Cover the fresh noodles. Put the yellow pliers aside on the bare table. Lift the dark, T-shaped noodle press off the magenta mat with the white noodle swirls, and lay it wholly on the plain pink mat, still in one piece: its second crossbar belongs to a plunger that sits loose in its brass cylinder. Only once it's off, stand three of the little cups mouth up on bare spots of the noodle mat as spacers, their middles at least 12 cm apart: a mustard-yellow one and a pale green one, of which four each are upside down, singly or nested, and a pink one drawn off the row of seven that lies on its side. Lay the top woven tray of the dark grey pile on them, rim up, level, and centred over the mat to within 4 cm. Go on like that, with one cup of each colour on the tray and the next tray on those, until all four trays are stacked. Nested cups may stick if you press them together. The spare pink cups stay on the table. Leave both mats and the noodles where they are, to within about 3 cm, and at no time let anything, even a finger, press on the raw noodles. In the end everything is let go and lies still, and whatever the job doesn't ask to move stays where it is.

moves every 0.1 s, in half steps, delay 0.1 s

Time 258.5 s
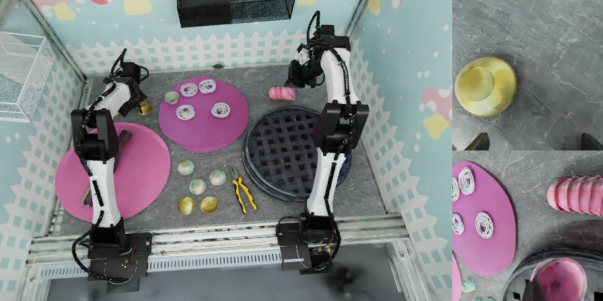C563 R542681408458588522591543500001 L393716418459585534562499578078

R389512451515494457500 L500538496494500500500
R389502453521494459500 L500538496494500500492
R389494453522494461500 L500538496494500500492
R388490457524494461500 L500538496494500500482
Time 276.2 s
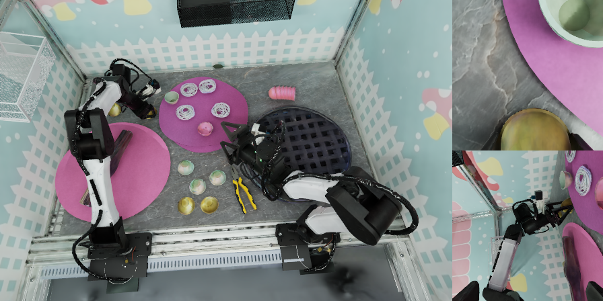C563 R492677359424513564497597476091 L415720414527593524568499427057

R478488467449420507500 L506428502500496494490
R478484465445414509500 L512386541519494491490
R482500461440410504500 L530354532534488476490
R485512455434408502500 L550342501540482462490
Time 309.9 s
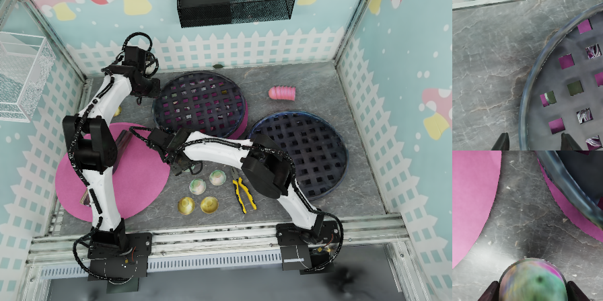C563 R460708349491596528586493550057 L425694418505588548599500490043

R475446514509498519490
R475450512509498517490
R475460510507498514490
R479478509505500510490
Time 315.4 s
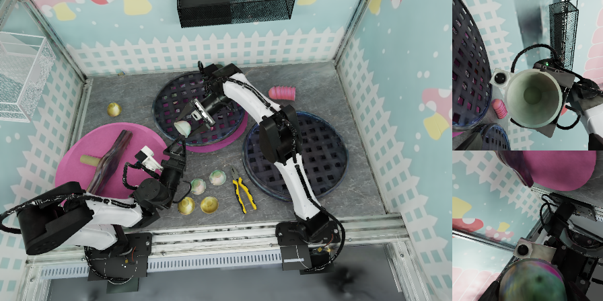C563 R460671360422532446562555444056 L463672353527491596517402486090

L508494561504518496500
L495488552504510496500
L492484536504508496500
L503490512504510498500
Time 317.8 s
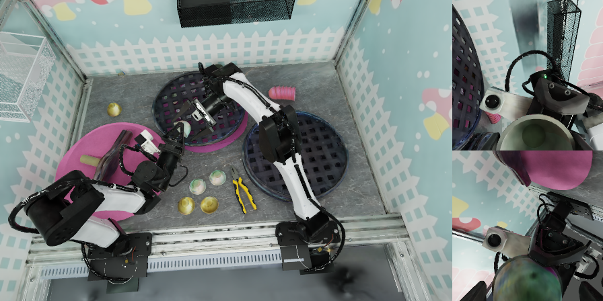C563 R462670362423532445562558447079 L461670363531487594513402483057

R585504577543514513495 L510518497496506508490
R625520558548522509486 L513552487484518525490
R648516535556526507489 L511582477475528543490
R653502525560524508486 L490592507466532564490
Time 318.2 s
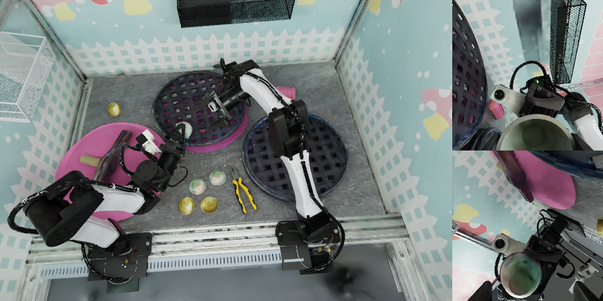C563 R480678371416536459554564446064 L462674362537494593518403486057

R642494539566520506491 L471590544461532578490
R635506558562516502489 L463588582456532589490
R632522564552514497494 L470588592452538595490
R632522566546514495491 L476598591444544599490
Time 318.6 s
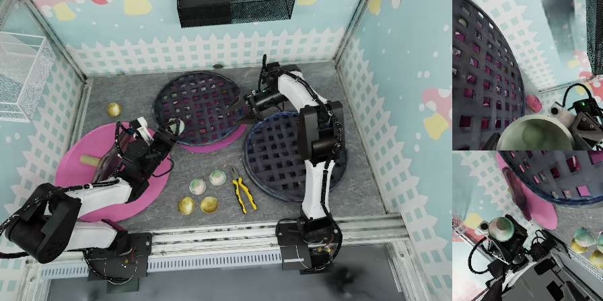C563 R504678380411542483546578458050 L452679377541521589550414498057

R630522566542512495494 L471610584438546602490
R630526568539512492491 L467614578436546602490
R630528572537512492494 L460608572434546602490
R632530576537514490491 L462598572436546600490
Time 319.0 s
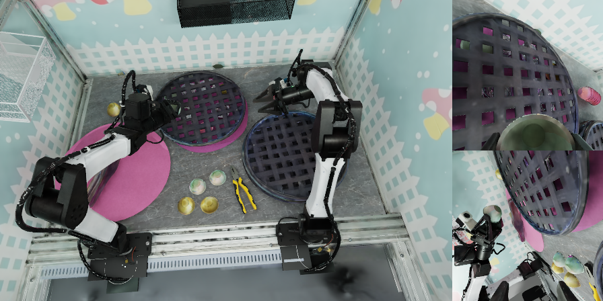C563 R527682394411546502543585470039 L447687398535560572584446504057

R633528582539516488494 L459588576438544596490
R634532596543520483493 L463576574449538587490
R634536608549522479500 L464566572455532577490
R623542610550526475500 L469554554468522560490
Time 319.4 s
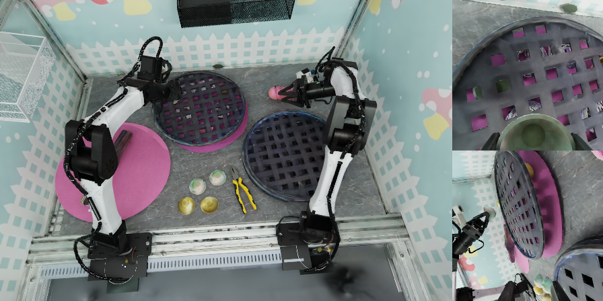C563 R550687408415548522545587481030 L446692419519582554598481494057

R615546609550528473500 L477542545479516545490
R595548592542526477500 L477538509482510531490
R579552579533526480500 L482532495485506521490
R557550558521520485500 L483532483487502515490
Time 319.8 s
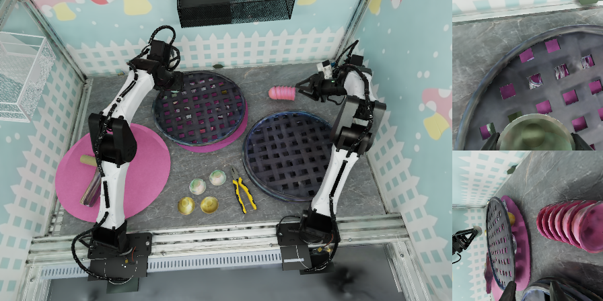C563 R566694421425550543553585493030 L445694426511587548599495488057

R541542543515516489500 L487528489489500513490
R526524528508510493500 L488528493493500512490
R517512517506508496500 L490526495493500510490
R511508509502506498500 L494524498496500508490
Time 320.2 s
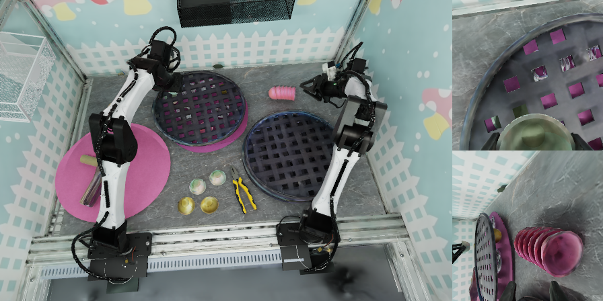C563 R570698426429550550555583496030 L443695425508588546599498488057

R508508506 L496522498496500506490
R506510502 L500512498
R506510502
R506508500 L504494500
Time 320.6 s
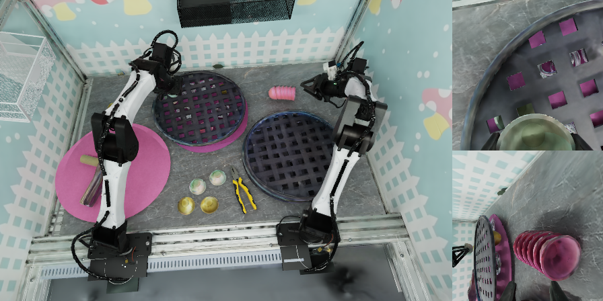C563 R570699426430550551555583495030 L442698424505590544599500488057

R504504502 L502494502
L502494502
L502494502
L502494502
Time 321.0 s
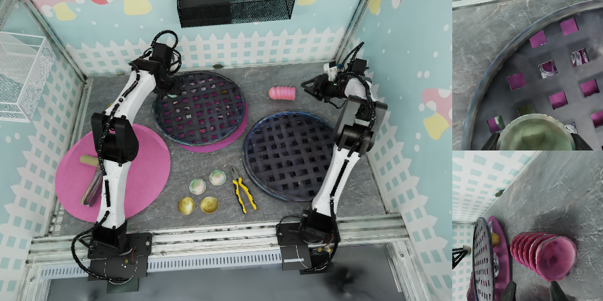C563 R571699427430550551556583494030 L442698424505590544599500488057

L502494502
L502494502
L502494502
L502494502
L502496500
hold
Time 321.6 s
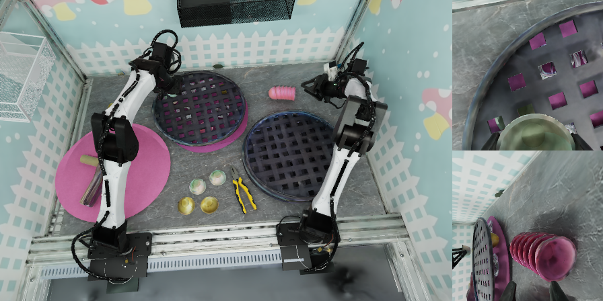C563 R571699427431550551556583494030 L442698424505589545599500488057

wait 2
R499510510486516501500 L502512502500502496490
R499520520472534502500 L502524506500502494490
R482526525468538502500 L504530504500502494490
R462516530472534502500 L502530500
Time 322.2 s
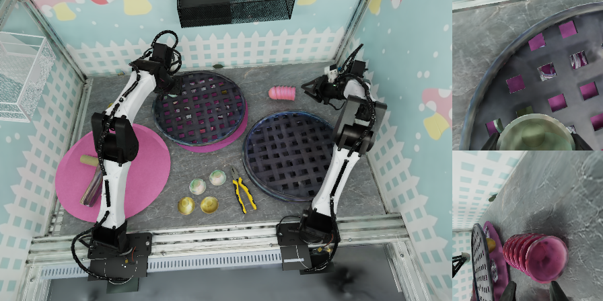C563 R571705427436556552553582478030 L443700425506589545599499488057

R456504531484522499500 L500524498498502496490
R462496532494512500500 L498516498
R484488525500508498500 L498504502
R499488518502506498500 L496504500
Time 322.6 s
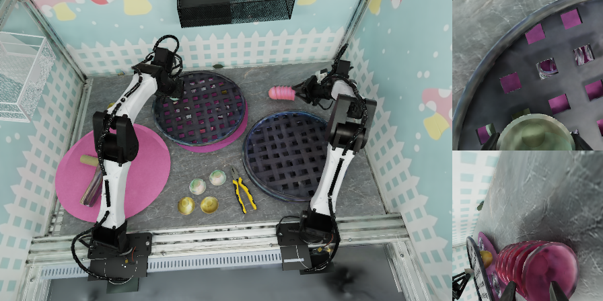C563 R563708430438560551551580467030 L443704424507590544599498487057

R503486516504504498500 L496500500500500498514
R505486514506504498500 L496500500500500500508
R503486514506502498486 L496500500500500500519
R503486514506502496486 L496498500500500500512
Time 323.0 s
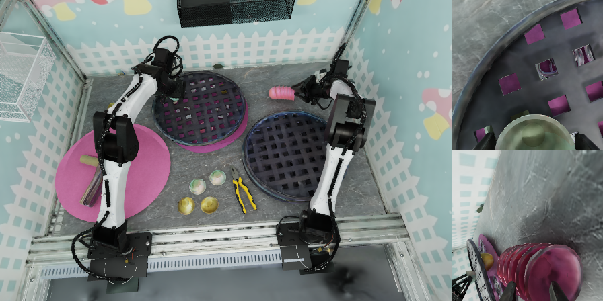C563 R563708430439560552550579466023 L443704425507590544599498487070

R501490514504502498488 L495502492496500500508
R499492514504502498494 L493506486494500502500
R497496514 L491486483494500502500
R493502512 L491468479494498502500
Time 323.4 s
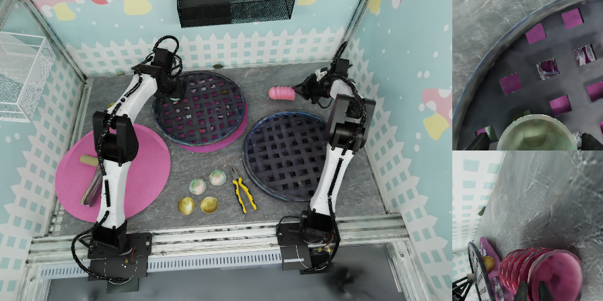C563 R564707432441560553550579466011 L443704424507590543599498487078

R493504510502498500489 L472428492502492500500
R492504507502498500489 L453388509514484499500
R492504505 L405396508518472499500
R492504502 L364418496514460499500
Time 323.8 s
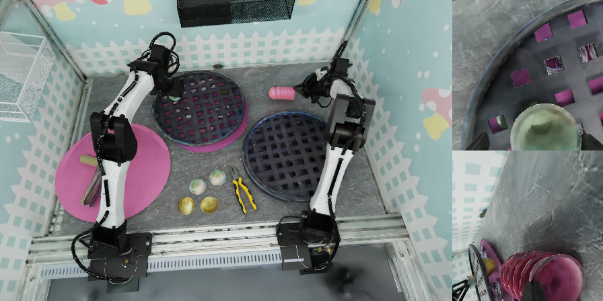C563 R564707433441560554550580467002 L438697424506589545600498491078

R490506497498496500500 L334450488512452503500
R488508493 L328474491510448503500
R501504488494496502498 L334494498512450505500
R513500481492496502498 L341498504516452503500
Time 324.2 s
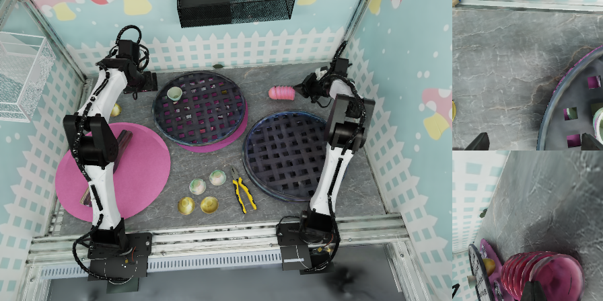C563 R564707433441560554550580467002 L410693422494588547599499516078

R529480484494496502498 L350514503516454505500
R539462486498496502498 L354526501516456505500
R543454493502498500498 L376536496512460505500
R535454492 L394542493508466504500
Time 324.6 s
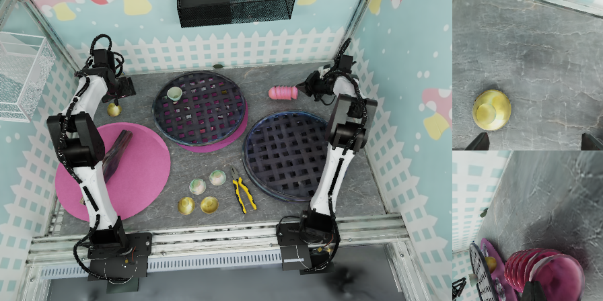C563 R569702433442561554551579466002 L386701419482587545593500537078

R513472489 L426534497506474504500
R499484488500494504498 L448532499504482502500
R493498488498494504498 L472528500502488502500
R491500487498494504498 L486526499500492502500
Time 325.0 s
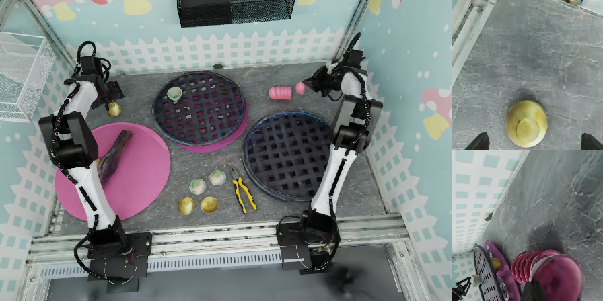C563 R572699433443561555552579466002 L376704419477586546589499546078

R491500487498496504498 L492524500498494502500
R493500490500496504498 L494522500498494502500
R495500490 L494520498496494502500
R495500492 L494522498496494502500
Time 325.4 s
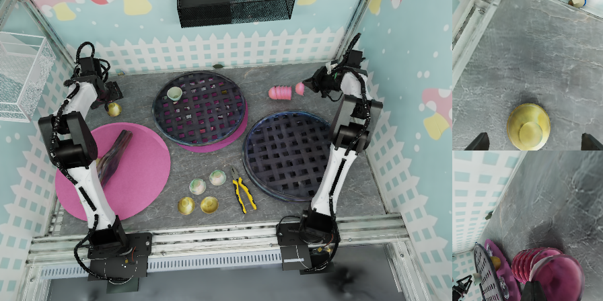C563 R571699432441561554551579467002 L376704419477585547589499546078

R496496494 L496522498496494500500
R498494498 L498516498
R500494500 L500508500
R500492500
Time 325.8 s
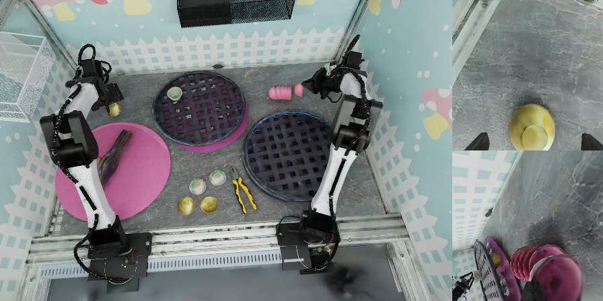C563 R571700431440560553551579467002 L375707418475586545587500549078

R500494500
R500494500
R500492500
R502490502
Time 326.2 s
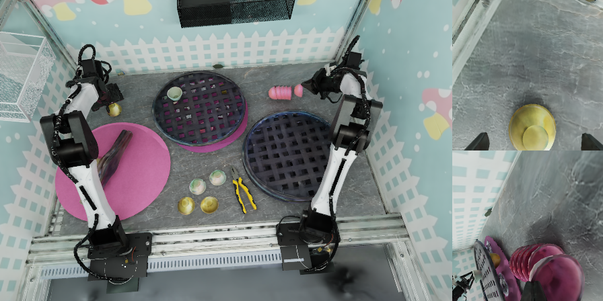C563 R571700431440560552551579466002 L375707418475586544587500549078

R502490502
R500490502
R500490502
R500490502
R502492502
R502494502
hold
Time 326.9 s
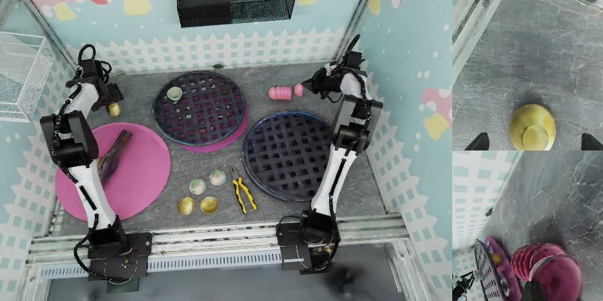C563 R571699431440560553551580467002 L375707418475586544587500549078

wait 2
R498506472487494481498
R494512441476486462498
R474474432478478441498
R454434437486472427498
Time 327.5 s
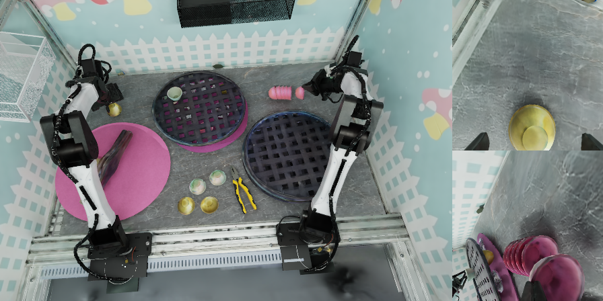C563 R571700426446571546561570463002 L375707419475586545587500549078

R414418439496468428498
R390428433500470432498
R379470422496478442498
R379512416489484447498
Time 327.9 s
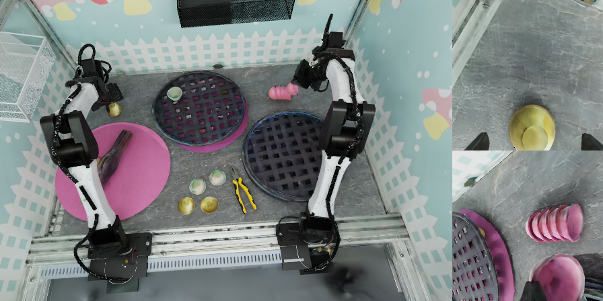C563 R550682417463583542585548481002 L375707419475586545587500549078

R383538419487488451498
R386538425491492451498
R388528429497494454498
R388516431501496454498
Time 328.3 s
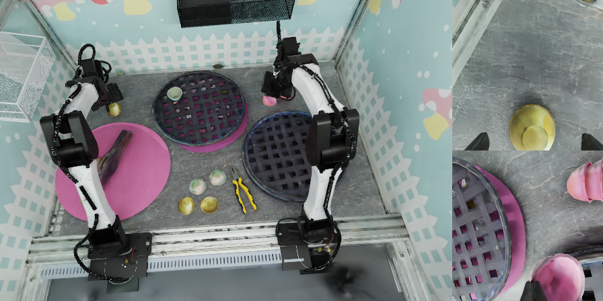C563 R525685403476591534596528493002 L375707418475586545587500549078

R392510435503496454498
R396510437503496452498
R393506453511490447498
R390508471520486441498
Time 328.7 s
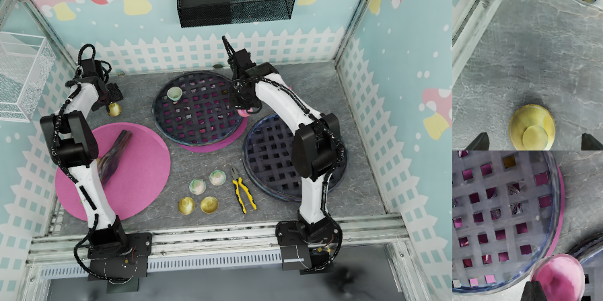C563 R501681391488592537599511506002 L375707418475586545587500549078

R383542483526476431498
R382568489531470426498
R406584496531470426498
R430586504532470430499
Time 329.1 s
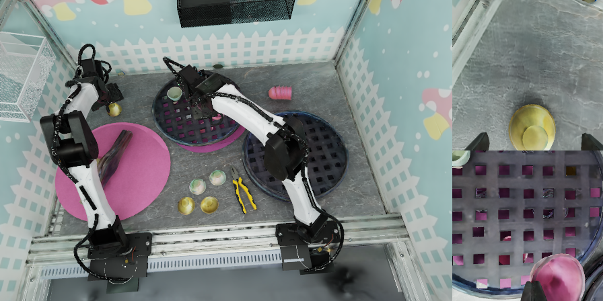C563 R475686386502587549595484526002 L375707418475586545587500549078

R465570510526480443499
R481552515523486455499
R495530524518494471499
R503520522513500479499
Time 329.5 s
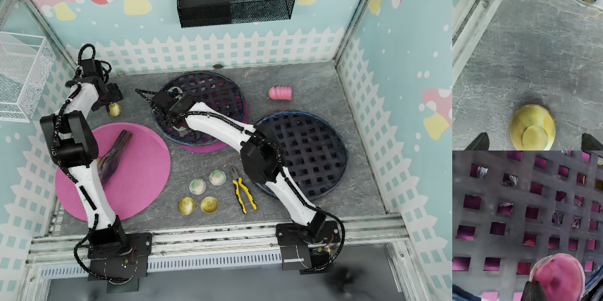C563 R469693384512581557586463534002 L375707418475586545587500549078

R507520518511502485499
R507526514507502484499
R507530510505502484499
R507532510505502484499
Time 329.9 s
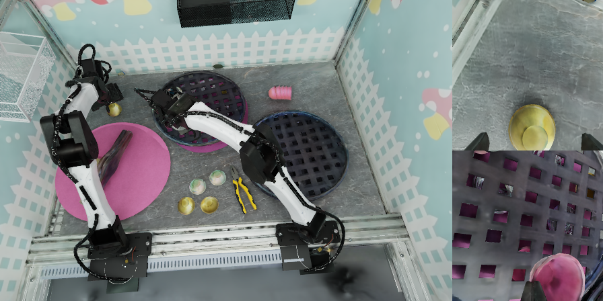C563 R469692386513579560586461533002 L375707418475586545587500549078

R505528508503502488499
R504518504502502492499
hold
R498494500
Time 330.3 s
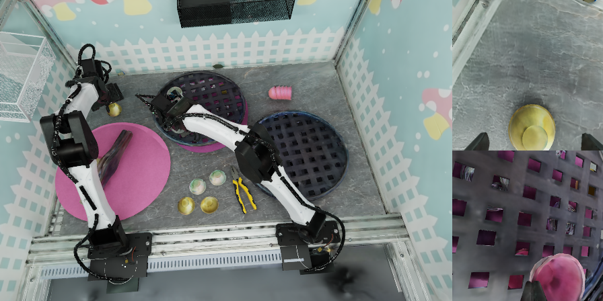C563 R470696387518578560584456532002 L375707419475586545587500549078

R498494500
hold
hold
hold
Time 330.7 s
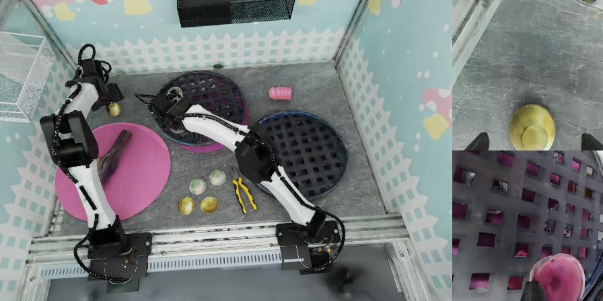C563 R470695387518577561584456532002 L375707419475586545587500549078

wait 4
R498514500500498502499 L500516502504502502500
R494526502500498506499 L502532506508502502500
R496534500 L504554500504502502500
R496528500500498504499 L504568492500502500500
R494516502500498506499 L500558494
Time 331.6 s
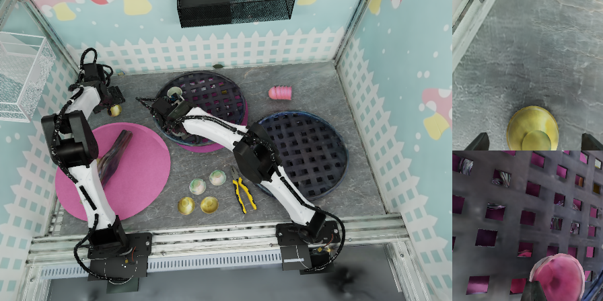C563 R470701387519578560583454532002 L375712418475585545587499549078

R494508502500498506499 L500550494
R496506500 L500538496500500502500
R498506498 L500528498
R498502498500498504516 L500522496
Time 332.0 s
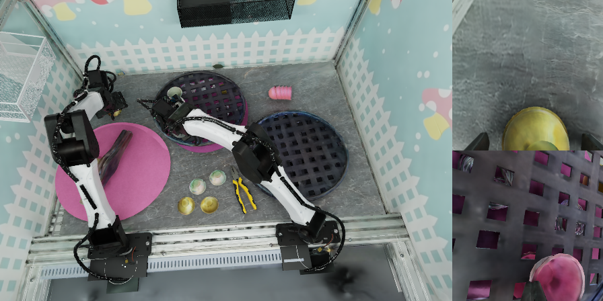C563 R470702387518577561583455532002 L375718418475586545587499549078

R498502498498498504516 L498518494
R502502496498498502511 L498516492
R504498494496500500500 L498516492
R509486489 L498516492
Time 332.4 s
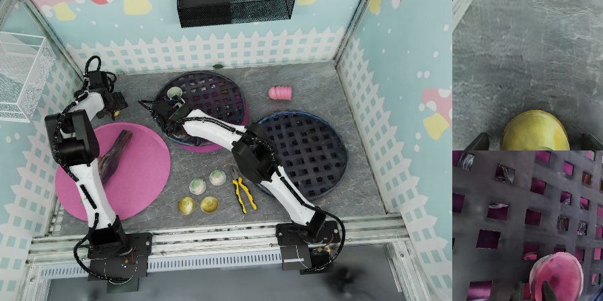C563 R470703387519577560583455532016 L375718418475585546587499549078

R511472485494500498500 L499516490
R503448486 L498514492
R493422488500498504500 L498508494
R487424489503498508500 L500508492
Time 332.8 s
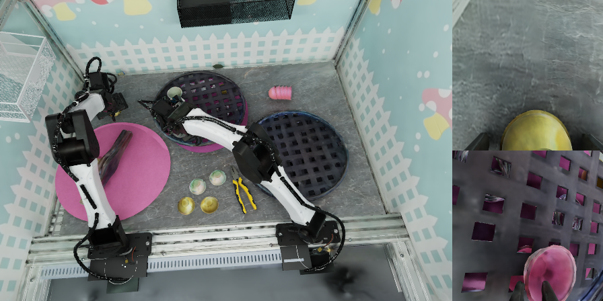C563 R470697386519578560583455533016 L375719418475585546587499549078

R491446485502498506500 L500508492
R499466486 L502508492
R500468492 L503508490494500498500
R500474496 L503508490494500498500
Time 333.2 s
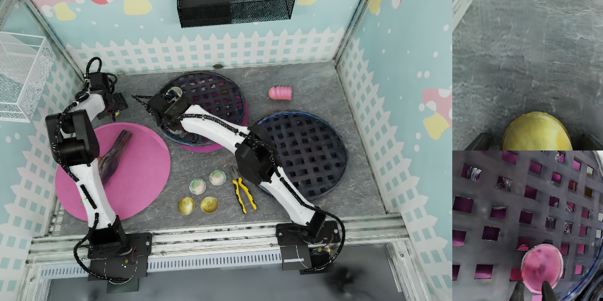C563 R469693385518578560583455534016 L375719418474584547587500549078

R500476496 L502508492494500498500
R500476496 L502508492
R498476498 L502506492
R498478498 L502506494
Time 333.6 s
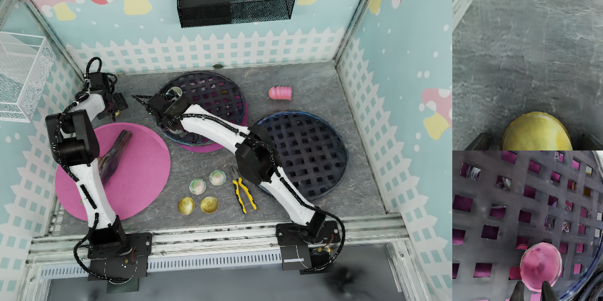C563 R469693385518578560583455534016 L375719418474584547587500549078

R498478498502502506500 L502506494
R498484498 L502504496
R498488498 L502504496
R498494498 L502504498
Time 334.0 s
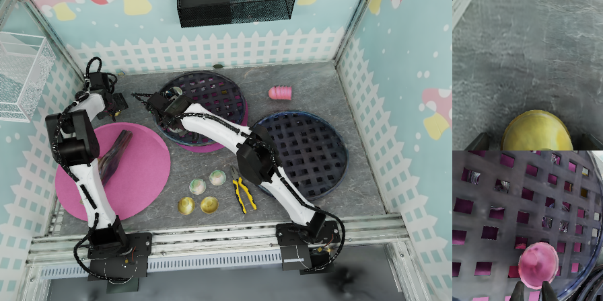C563 R469691385517578561584456533016 L375719418474585546587500549078

L502504500
L500504500
L500504500
L500504500
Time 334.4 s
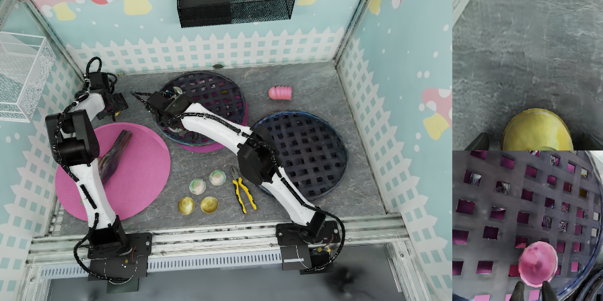C563 R469690385517578561584457533016 L375719417475585545587500549078

L500504500
L500504500
L502502498
L504500496
L502500494
L502502494
L502502494
L502502494
L502502494500502500491
L500500496500502500491
L500500496500500500482
L500500496500500500487
L500500496500500500481
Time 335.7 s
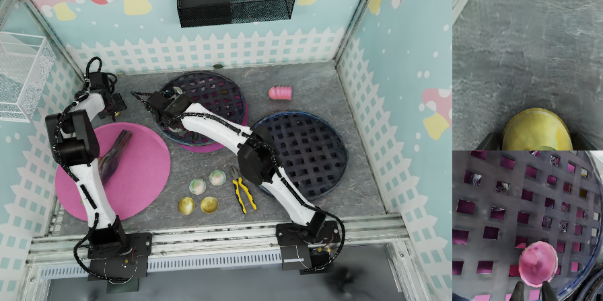C563 R469690385516578561584457533016 L375719417475586545587500549058

L500500496500500500486
L503504490498500500488
L503508484494500500488
L503490478490500497488
L504470474488500497490
